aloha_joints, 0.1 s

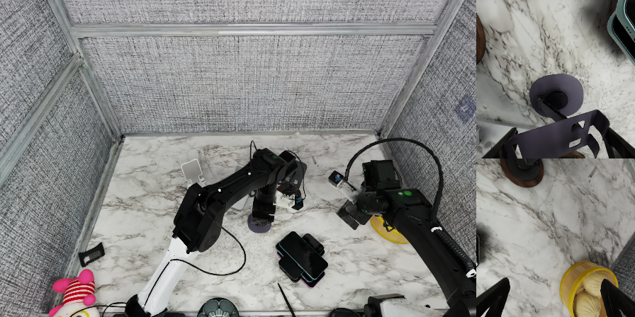R joints 6 68 54 -46 2 -42, 295 -281 169, 52 1 -86, 63 -68 37, 92. L joints -45 138 126 -80 1 53, 321 -24 75, -3 2 -100, -99 14 3, 83. Camera -140 57 896, 64 0 -77, -1 -100 -1
[-0.791, 2.404, 2.196, -1.391, 0.011, 0.924, 0.90, 0.099, 1.179, 0.946, -0.800, 0.027, -0.738, 1.00]

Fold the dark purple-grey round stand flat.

[-0.792, 2.452, 2.155, -1.386, 0.043, 0.926, 0.72, 0.099, 1.179, 0.946, -0.800, 0.027, -0.738, 1.00]
